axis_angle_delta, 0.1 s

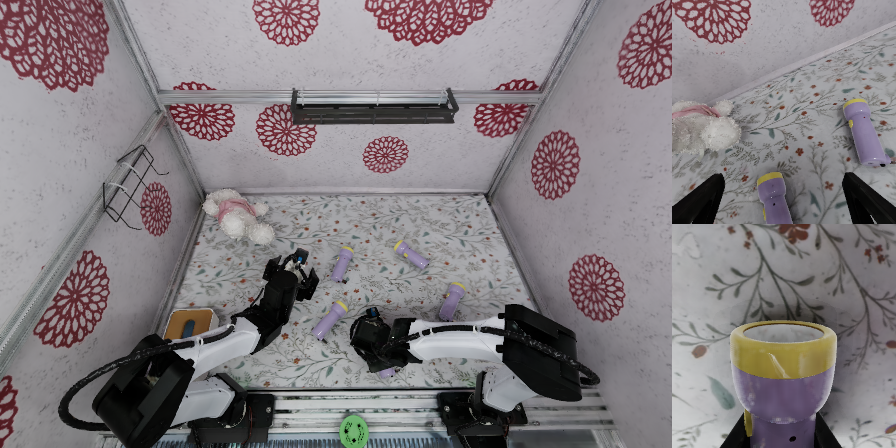R 126 -69 16, 20 4 -98, 26 -96 1, 35. L 331 162 151, 93 -13 -35, -25 -91 -32, 94. Camera -131 53 888, 64 -1 -77, -1 -100 0

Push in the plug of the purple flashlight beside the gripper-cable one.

right position: 1.5 0.9 3.7; rotation: 0.45 0.60 -0.66 4.4; gripper: 0.0
left position: 0.0 0.0 0.0; rotation: -0.57 -0.18 -0.80 0.1
